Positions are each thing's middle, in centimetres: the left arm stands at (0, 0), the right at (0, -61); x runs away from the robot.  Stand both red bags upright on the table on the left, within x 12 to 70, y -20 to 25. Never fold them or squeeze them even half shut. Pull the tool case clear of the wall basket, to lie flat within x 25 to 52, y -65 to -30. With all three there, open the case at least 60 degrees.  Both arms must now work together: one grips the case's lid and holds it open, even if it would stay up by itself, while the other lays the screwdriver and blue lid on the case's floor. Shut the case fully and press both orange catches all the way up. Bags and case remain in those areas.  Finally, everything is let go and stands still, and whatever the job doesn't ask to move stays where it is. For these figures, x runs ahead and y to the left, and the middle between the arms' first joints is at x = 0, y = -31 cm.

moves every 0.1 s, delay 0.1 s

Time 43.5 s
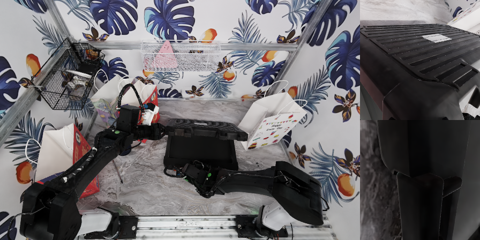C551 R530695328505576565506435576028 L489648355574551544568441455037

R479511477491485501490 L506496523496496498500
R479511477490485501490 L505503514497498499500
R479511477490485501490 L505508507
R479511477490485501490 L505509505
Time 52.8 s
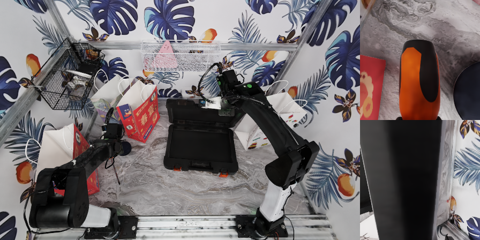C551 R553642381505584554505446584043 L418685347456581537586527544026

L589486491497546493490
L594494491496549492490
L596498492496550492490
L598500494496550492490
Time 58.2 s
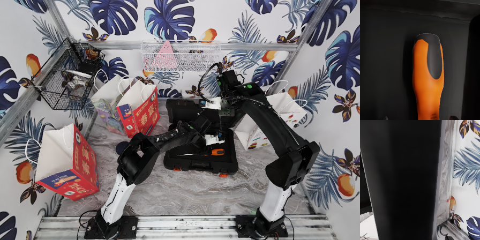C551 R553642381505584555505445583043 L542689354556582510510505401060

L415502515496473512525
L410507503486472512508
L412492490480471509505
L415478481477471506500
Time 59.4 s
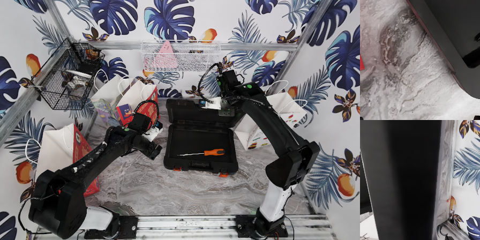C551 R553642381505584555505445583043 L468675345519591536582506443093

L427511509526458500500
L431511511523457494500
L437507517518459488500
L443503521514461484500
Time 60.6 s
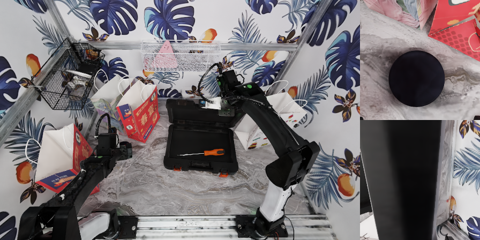C551 R553642381505584555505445583043 L431683347490577563599499516093

L497503500
L497502500
L497501500
L497501499
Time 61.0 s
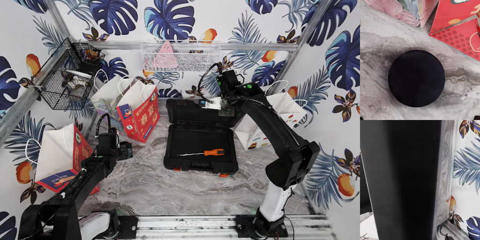C551 R553642381505584555505445583043 L431683348490577563599498517093

L498500499
L498501499
hold
hold
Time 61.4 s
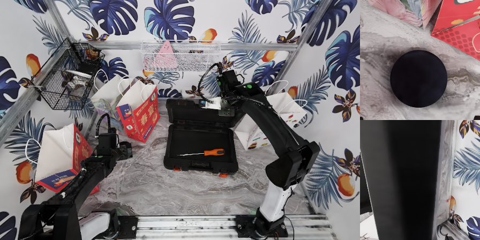C551 R553642381505584555505445583043 L430683348489577563598499518093

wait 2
R500499499 L500503509505501500500
L499506519509501500500
L498525517506501500500
L498538513502501500500
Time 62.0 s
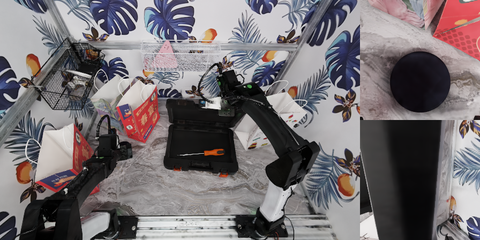C551 R553642381505584555505445583043 L429687349489576564598499519093

L498533513500502500500
L499522517
L499505526505502500500
L499498530505502500500
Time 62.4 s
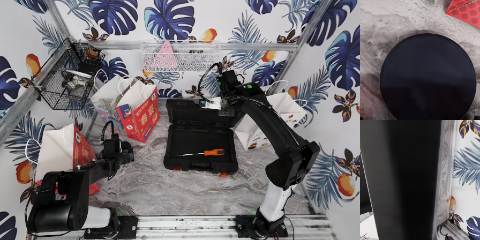C551 R553642381505584555505445583043 L428700350488580559598500520093

L499495532505502500500
L498494532504502500500
L500495522503503500500
L501495514502503500500
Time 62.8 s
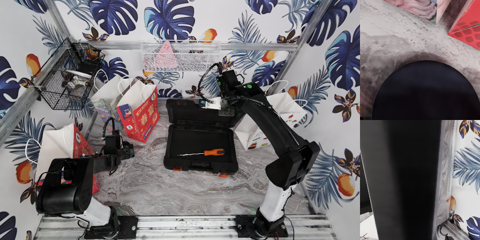C551 R553642381505584555505445583043 L427702357487578561598500520093

L503494509502503500500
L503494508502503499500
L503494508502502499500
L503494508502502499500
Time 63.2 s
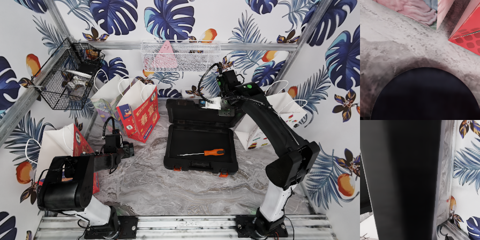C551 R553642381505584555505445583043 L426702358488578561598500520093

L503495507
L502498503
hold
hold
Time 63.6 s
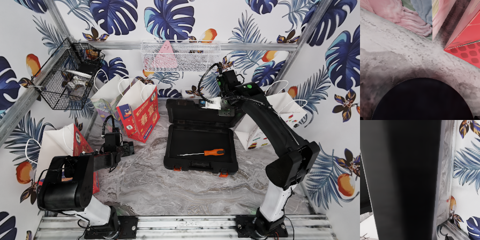C551 R553642381505584555505445583043 L427700360489577563598499519093

hold
hold
L500501500500500500495
L500501500500500500495
L500500500500500500490
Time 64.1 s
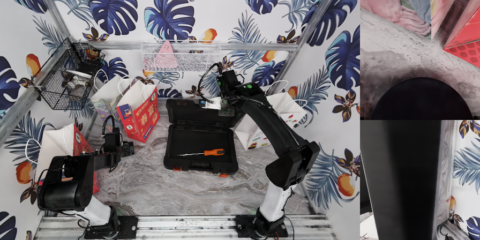C551 R553642381505584555505445583043 L427700360489577562598499519090

L500500500500500500490
L500499500500500501490
L500499500500500501490
L500499500500500500495
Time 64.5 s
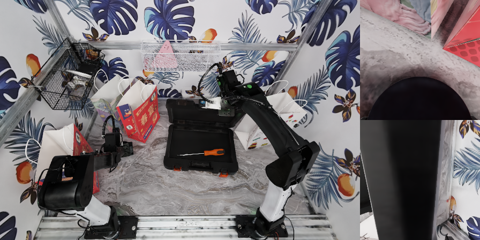C551 R553642381505584555505445583043 L427701360489577562598499519082

L500499500500500500495
L504494491496501498495
L507490481493501497505
L521471478496505493500
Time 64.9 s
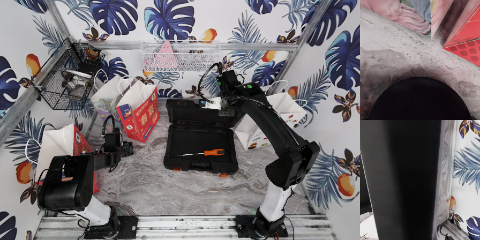C551 R553642381505584555505445583043 L427700359489578561598499518081

L533455480502507489500
L549466468500514489500
L559485455496518490500
L568500451489528501500
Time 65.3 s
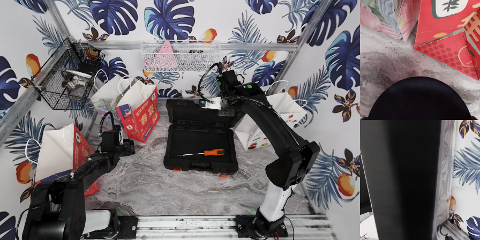C551 R553642381505584555505445583043 L436686354500575566599492508081

L571505452485535511500
L569497468485542519500
L562487482488546524500
L560485494491548521500
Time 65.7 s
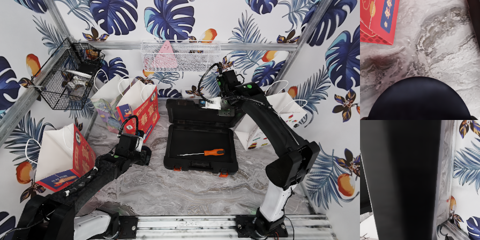C551 R553642381505584555505445583043 L462683344519582554595498469081

L561491494490552518500
L566496498491553508500
L572496503491554498500
L571500518495547488500
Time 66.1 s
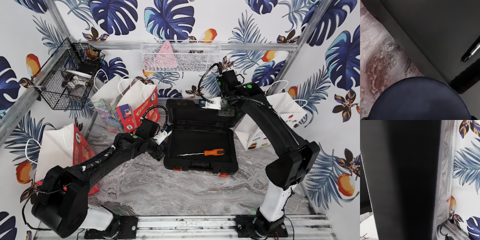C551 R553642381505584555505445583043 L483677349531587538568508427081

L568503531498540482500
L562511531502530483500
L559515530505522484500
L547517521506514488500
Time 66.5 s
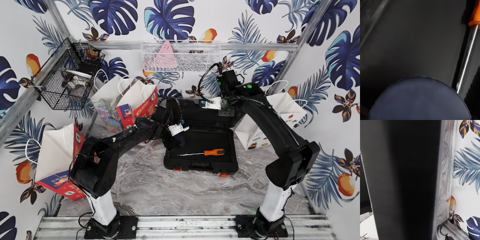C551 R553642381505584555505445583043 L503681360552583521538500407081

L540516516505509491500
L534519508504507493500
L530521506502505495500
L524525502500503496500
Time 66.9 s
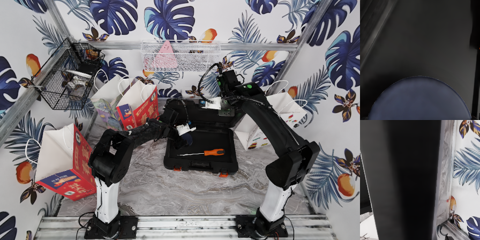C551 R553642381505584555505445583043 L513689366559578520530502405081

L520527499498502498500
L515517498498502498500
L510508498
L507500499
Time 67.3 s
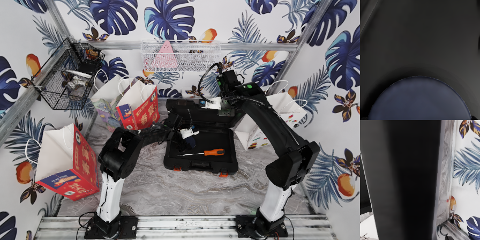C551 R553642381505584555505445583043 L517697366559578518528501404081

L507498499
L506499498
L505500497
L505500497
